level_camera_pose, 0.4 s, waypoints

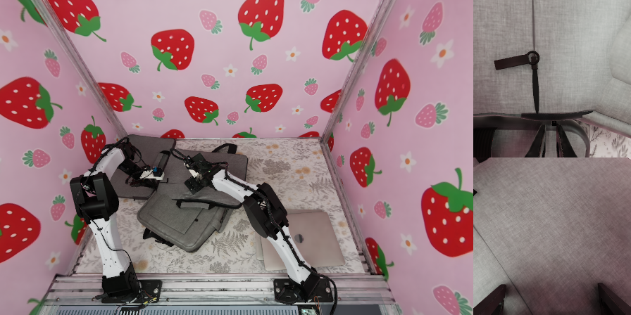R -199 801 518, -44 79 44, 70 0 71, 89. L -407 818 501, 41 91 -8, -9 -4 -99, 12. Camera 879, -2 78 63, 100 2 0
R450700379456579544570500571089 L398704375541591492491496401012

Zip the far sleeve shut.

R451703378458581541570500572090 L399704377541591494489499401008
